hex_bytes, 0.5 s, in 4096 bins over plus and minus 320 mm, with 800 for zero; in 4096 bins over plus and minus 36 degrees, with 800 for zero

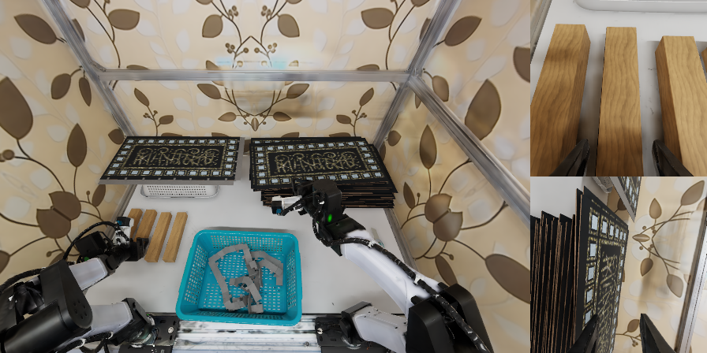R 97 575 435, -35 35 87, -13 -94 33, 35. L -471 769 325, 1 71 70, 100 -1 0, 53. Camera 798, 0 77 64, 100 1 0

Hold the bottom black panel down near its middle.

94281D8877E9887835A19AF87FF67A7ED81D82C671
